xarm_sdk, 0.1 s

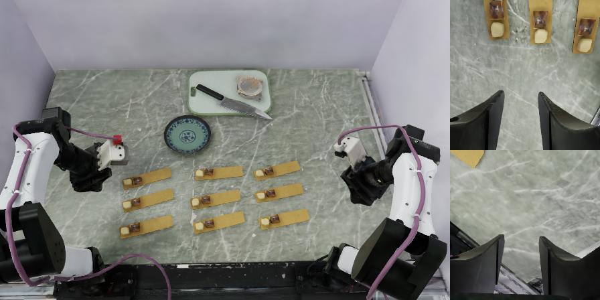R 190 -368 129, 25 29 -92, 74 -67 -1, 40. L 231 304 129, 11 -43 -90, -97 -24 0, 40. Camera -179 6 955, 52 -3 -85, -2 -100 3
right.set_servo_cartesian([189.6, -368.5, 129.0, -179.4, -22.5, 47.8])
right.set_gripper_position(386)
left.set_servo_cartesian([230.7, 304.3, 128.9, -179.9, -26.0, -76.4])
left.set_gripper_position(386)

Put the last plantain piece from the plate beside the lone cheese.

right.set_servo_cartesian([189.6, -368.5, 129.2, -179.4, -22.5, 47.9])
right.set_gripper_position(384)
left.set_servo_cartesian([229.7, 303.7, 128.8, -180.2, -26.1, -76.3])
left.set_gripper_position(382)
